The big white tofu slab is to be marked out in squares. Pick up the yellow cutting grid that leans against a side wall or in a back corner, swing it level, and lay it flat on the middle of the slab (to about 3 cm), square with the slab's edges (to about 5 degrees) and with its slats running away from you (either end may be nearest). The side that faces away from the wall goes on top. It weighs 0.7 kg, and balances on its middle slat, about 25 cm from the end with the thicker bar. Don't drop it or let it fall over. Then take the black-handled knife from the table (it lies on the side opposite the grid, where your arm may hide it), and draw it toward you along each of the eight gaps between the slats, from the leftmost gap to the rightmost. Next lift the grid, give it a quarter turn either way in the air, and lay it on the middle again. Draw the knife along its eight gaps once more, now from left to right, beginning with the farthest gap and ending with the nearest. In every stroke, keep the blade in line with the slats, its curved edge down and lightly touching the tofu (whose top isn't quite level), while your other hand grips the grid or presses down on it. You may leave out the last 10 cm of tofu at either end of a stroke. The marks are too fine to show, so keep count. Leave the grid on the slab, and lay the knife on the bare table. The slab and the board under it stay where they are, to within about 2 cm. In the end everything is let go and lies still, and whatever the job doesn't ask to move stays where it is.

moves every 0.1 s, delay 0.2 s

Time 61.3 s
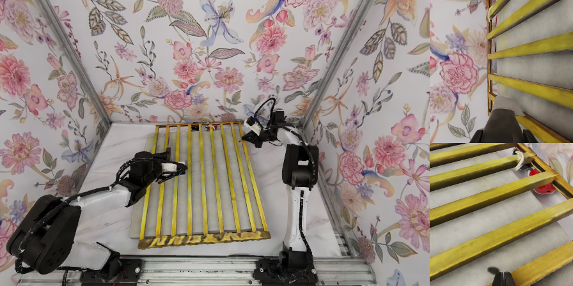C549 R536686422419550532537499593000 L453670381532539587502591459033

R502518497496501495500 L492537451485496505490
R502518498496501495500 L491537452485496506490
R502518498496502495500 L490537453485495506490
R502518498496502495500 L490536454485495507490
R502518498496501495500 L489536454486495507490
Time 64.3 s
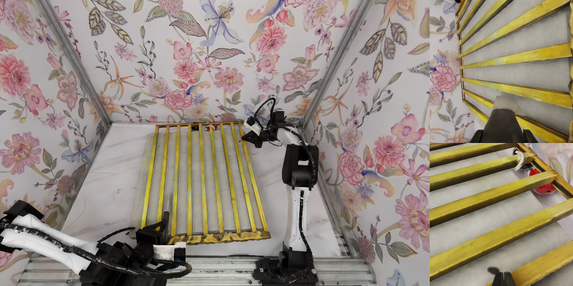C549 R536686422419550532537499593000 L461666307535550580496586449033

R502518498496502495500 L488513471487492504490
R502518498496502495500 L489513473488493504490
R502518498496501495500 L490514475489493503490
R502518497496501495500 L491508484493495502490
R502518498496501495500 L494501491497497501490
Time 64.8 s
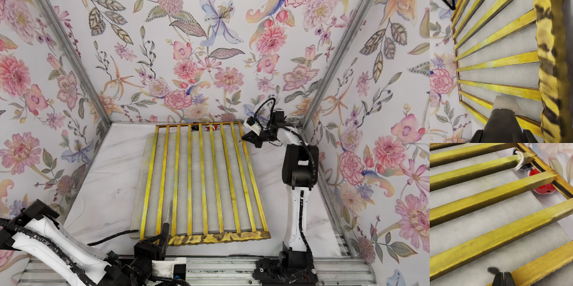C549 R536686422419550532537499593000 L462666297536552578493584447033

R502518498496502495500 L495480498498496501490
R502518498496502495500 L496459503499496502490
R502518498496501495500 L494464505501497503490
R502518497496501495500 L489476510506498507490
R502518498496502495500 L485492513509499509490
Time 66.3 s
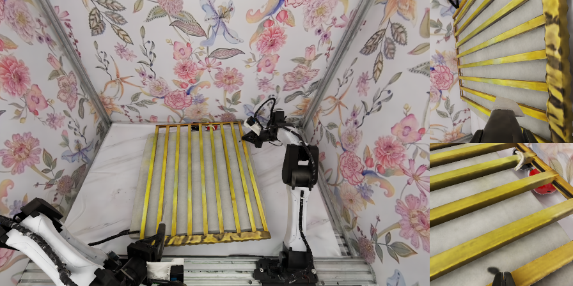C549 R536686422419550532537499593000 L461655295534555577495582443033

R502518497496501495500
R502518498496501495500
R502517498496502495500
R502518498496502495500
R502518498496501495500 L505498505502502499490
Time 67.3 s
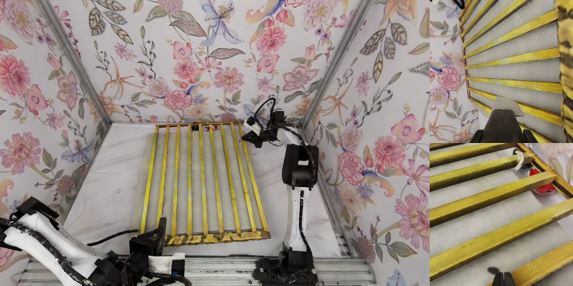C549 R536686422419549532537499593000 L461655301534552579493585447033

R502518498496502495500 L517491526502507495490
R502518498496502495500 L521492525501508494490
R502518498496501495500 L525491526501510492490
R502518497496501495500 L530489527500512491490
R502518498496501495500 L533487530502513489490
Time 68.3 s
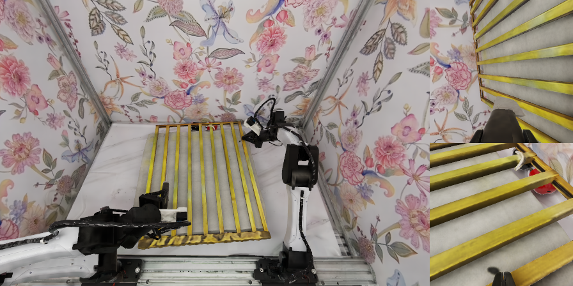C549 R536686422419549532537499593000 L460656332531547582493588452033

R502518498496502495500 L531473529508511484490
R502518498496501495500 L530472530509511484490
R502518497496501495500 L529470533510510484490
R502518498496501495500 L525470542511508484490
R502518498496502495500 L526469533510508485490
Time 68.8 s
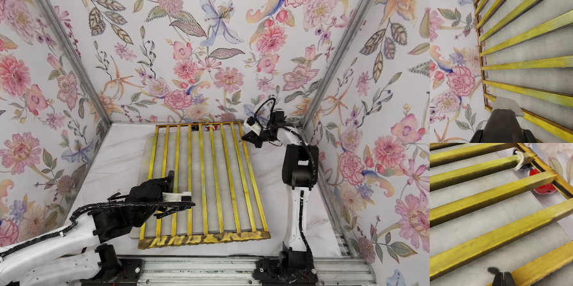C549 R536686422419549532537499593000 L462658347533546583494588454033

R502518498496502495500 L527467533511509485490
R502518498496501495500 L528465537512509485490
R502518497496501495500 L527465546513508485490
R502518498496502495500 L527460536514508485490
R502518498496502495500 L528456537515509484490
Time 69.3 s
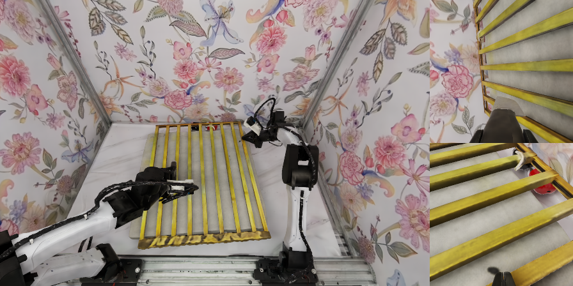C549 R536686422419549532537499593000 L462664361529548583494587452033

R502518498496501495500 L528456540516510484490
R502518497496501495500 L526460549515509485490
R502518498496502495500 L525461538514509486490
R502518498496502495500 L525464533513509487490
R502518498496501495500 L523466530512509488490
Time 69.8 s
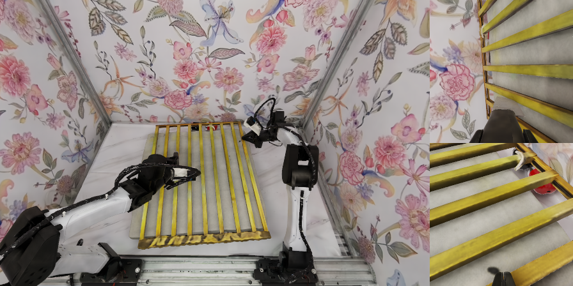C549 R536686422419549532537499593000 L463665374530545584496589454033

R502518497496501495500 L522469532512508489490
R502518498496502495500 L520470530511508489490
R502518498496502495500 L520471525511508490490
R502518498496501495500 L520471518510508490490
R502518497496501495500 L518473515509507491490
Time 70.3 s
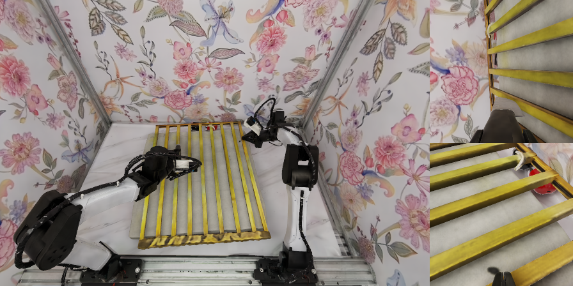C549 R536686422419549532537499593000 L464666383531543585497590456033

R502518498496501495500 L517474513508506491490
R502518498496502495500 L516476514507506491490
R502518498496502495500 L515478514506505491490
R502518498496501495500 L514480514506505492490
R502518497496501495500 L513482513505505492490
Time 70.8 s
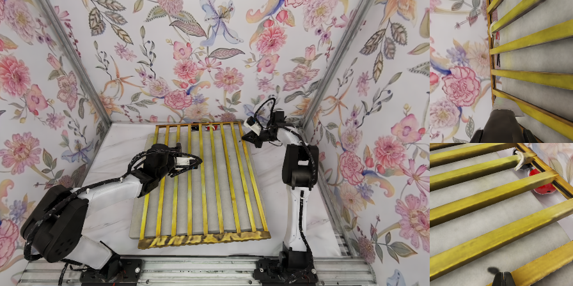C549 R536686422419549532537499593000 L464667387530542585497590456033

R502518498496501495500 L513481511505505492490
R502518498496502495500 L514481509505505492490
R502518498496502495500 L515481507505505492490
R502518498496501495500 L515481507505505492490
R502518497496501495500 L515481507505505492490
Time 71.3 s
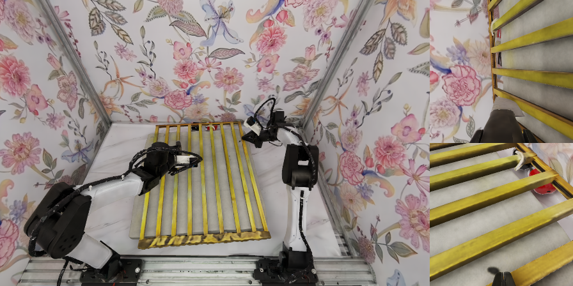C549 R536686422419549532537499593000 L464667388530542586497590457033

R502518498496502495500 L515481507505505492490
R502518498496502495500 L514482506505506492490
R502518498496501495500 L512482504505505493490
R502518497496501495500 L509483503505504494490
R502518498496502495500 L506483503506502496490
R502518498496502495500 L503486503505501497490
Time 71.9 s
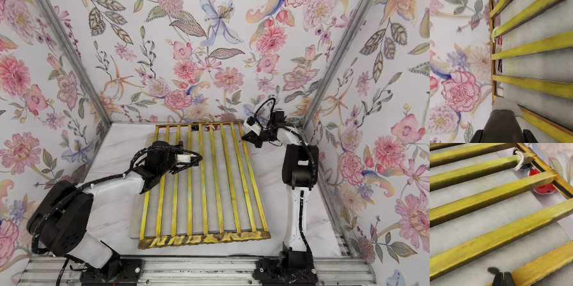C549 R536686422419549532537499593000 L467666389535541584500590457033

R502518498496501495500 L500491502503500499490
R502518497496502495500 L499495501
R502518498496502495500 L498497500
R502518498496501495500 L498499500
R502518497496502495500 L498499500
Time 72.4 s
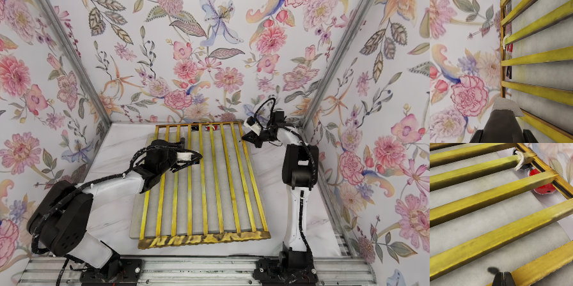C549 R536686422419549532537499593000 L468663390537537585502592460033

R502518498496502495500
R502518498496501495500
R502518497496502495500
R502518498496502495500
R502518498496502495500
R502518497496501495500
R502518497496502495500 L500510499501500499490
R502518497496502495500 L501520499502501498490
R502518497496502495500 L498533496499500500490
R502518497495502495500 L494548492493498502490
R502518497495502495500 L492555482487497505490
R502518497495502495500 L491554473484496506490
R502518498496502495500 L494542475486497505490
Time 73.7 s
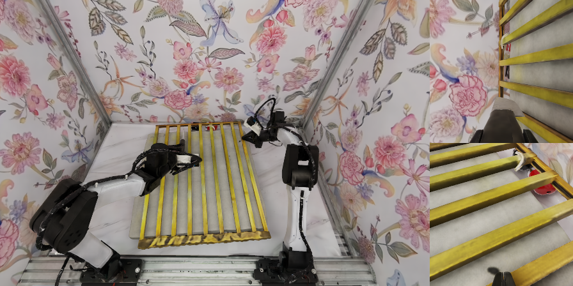C549 R536686422419549532537499593000 L467669389537537585502591460033

R502518498496502495500 L494536468488497505490
R502518498496502495500 L494536460488497506490
R502518497495502495500 L495536453488497506490
R502518497495502495500 L497535452488498506490
R502518497495502495500 L496535453488497506490
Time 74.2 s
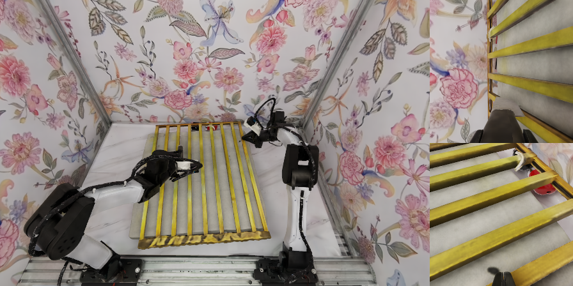C549 R536686422419549532537499593000 L466670383533539586502591458033

R502518498496502495500 L494534453488497506490
R502518498496502495500 L493534453489497506490
R502518498496502495500 L492533454489497506490
R502518497495502495500 L492533456490497507490
R502518497495502495500 L492532457490497507490
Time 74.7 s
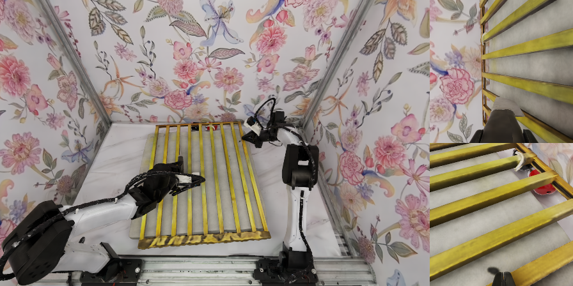C549 R536686422419549532537499593000 L468670368532540586501590457033

R502518497495502495500 L491531457490498507490
R502518498496502495500 L490530458491497507490
R502518498496502495500 L489530459491497507490
R502518498496502495500 L489529460492497508490
R502518497495502495500 L488527462493497508490
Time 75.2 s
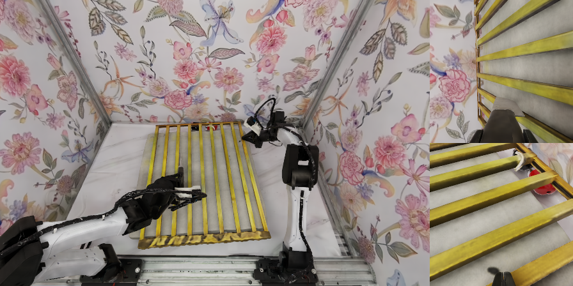C549 R536686422419549532537499593000 L469669354533541585500590456033

R502518497495502495500 L488526463493497508490
R502518497495502495500 L489524464494497507490
R502518498496502495500 L489522465494497506490
R502518498496502495500 L489521466495498506490
R502518498496502495500 L488520467495498506490
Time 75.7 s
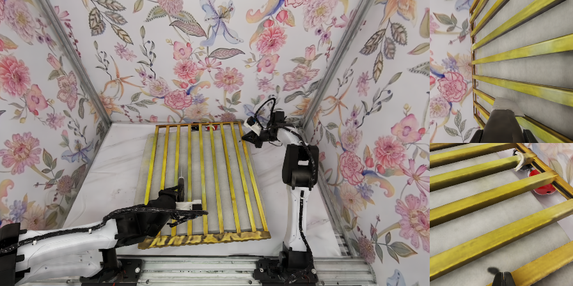C549 R536686422419549532537499593000 L471668339535543583500589454033

R502518497495502495500 L488521468495498507490
R502518497495502495500 L489521468495498508490
R502518497495502495500 L490522469494498508490
R502518498496502495500 L491523469494499509490
R502518498496502495500 L490522470494499508490
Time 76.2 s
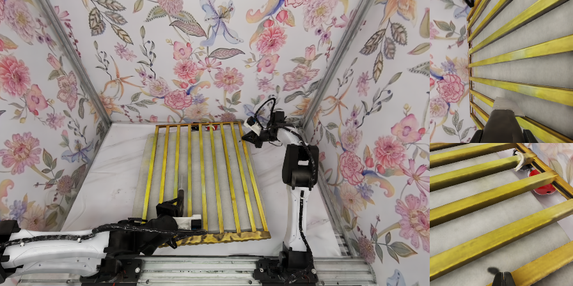C549 R536686422419549532537499593000 L472668328537544582500588453033

R502518498496502495500 L490522470494499508490
R502518497495502495500 L490520471494499507490
R502518497495502495500 L490520472494499507490
R502518497495502495500 L489519473494499507490
R502518498496502495500 L488519473494499507490
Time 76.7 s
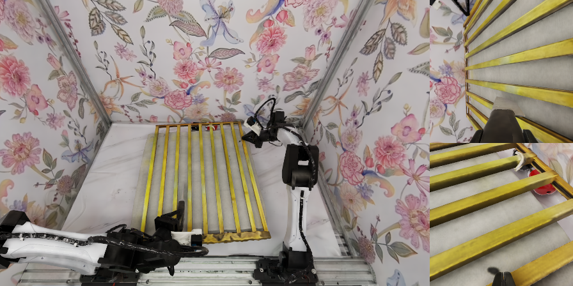C549 R536686422419549532537499593000 L473667316539545580500587451033

R502518498496502495500 L488519474495498507490
R502518498496502495500 L487519475495498507490
R502518497495502495500 L487519475495498508490
R502518497495502495500 L486519475494498507490
R502518497495502495500 L486519474494498508490
